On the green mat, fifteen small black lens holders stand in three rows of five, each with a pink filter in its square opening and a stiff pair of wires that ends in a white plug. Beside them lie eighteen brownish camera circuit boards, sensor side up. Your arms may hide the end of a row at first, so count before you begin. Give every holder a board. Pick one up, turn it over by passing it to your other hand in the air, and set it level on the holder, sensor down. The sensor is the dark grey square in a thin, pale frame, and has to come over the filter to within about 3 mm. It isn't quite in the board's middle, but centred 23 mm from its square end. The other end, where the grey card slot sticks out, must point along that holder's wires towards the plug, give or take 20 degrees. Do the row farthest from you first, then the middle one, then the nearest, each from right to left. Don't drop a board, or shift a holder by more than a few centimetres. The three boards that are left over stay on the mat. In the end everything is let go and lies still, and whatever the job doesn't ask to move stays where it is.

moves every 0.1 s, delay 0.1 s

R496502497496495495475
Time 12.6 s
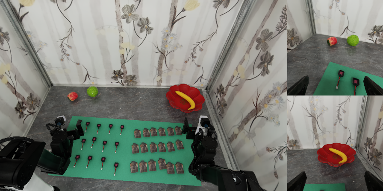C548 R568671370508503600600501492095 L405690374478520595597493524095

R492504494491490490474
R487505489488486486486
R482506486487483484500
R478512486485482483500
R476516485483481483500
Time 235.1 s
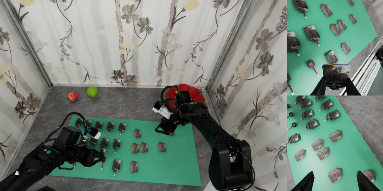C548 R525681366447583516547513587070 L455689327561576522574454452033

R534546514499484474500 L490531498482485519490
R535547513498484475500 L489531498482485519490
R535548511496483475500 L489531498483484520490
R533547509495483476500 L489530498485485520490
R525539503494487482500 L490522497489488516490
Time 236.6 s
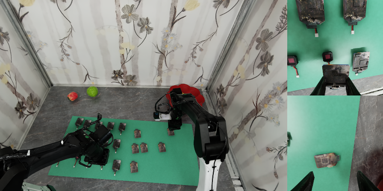C548 R543704382493599509502491600070 L454706328512599506598489487033

R505526484489493490500 L488511490492493514490
R505525484489494491500 L488510490492494513490
R504523484489496493500 L487508490493495510490
R504520483490498495500 L486506490494496508490
R505518483490500496500 L486506489494497507490
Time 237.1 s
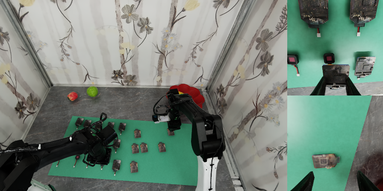C548 R544706382499600508494492600070 L454708329505600503599495491033

R504518483490500497500 L487505490495497507490
R503518483490500497500 L488505490495497506490
R503516485491500497500 L490505492496498505490
R502511488494500498500 L493504494497499504490
R501505493496501499500 L495503496498499503490
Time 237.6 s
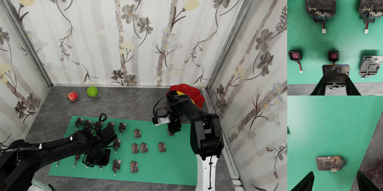C548 R545710379501600501494499600070 L452709327501600501600499493033

R500502496 L497502497
R500502497 L499501498
R500501498
hold
hold
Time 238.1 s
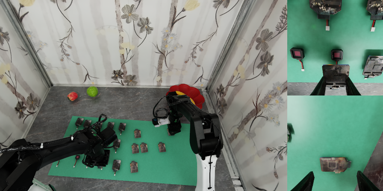C548 R545710378502600499494501600070 L451709326499600500600501494033

R500506499 L501502506499501500490
R500511499500502500500 L501502512
R500511499 L502502512
R499512502 L503501515499501499490
R499510504 L503501514
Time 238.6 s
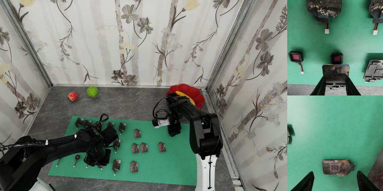C548 R545713377502600497495503600070 L451710328497600498600502494033

R499508505 L503501513
R499508504 L502503509
R499507504 L503504507500502497490
R499507503 L503504506501501497490
R499506503 L504504506501501497490
